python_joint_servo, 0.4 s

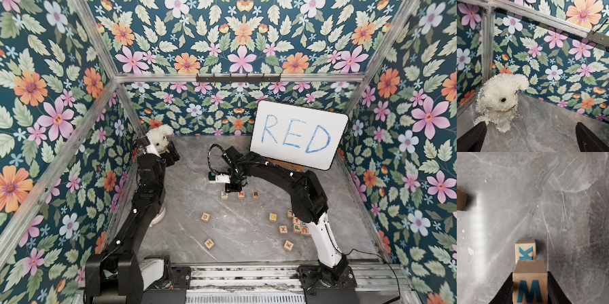R joints 43 129 108 -52 -13 -44, 346 65 80, 4 36 -93, 100 -3 3, 29. L joints 1 67 43 17 -7 -18, 406 330 300, 98 14 -13, 17 -94 28, 93. Camera -122 63 907, 64 0 -77, -1 -100 0
right.servo_j([0.749, 2.256, 1.890, -0.908, -0.226, -0.762])
right.gripper.move(0.029)
left.servo_j([0.021, 1.165, 0.752, 0.298, -0.127, -0.321])
left.gripper.move(0.093)

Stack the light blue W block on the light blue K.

right.servo_j([0.747, 2.265, 1.906, -0.942, -0.266, -0.776])
right.gripper.move(0.016)
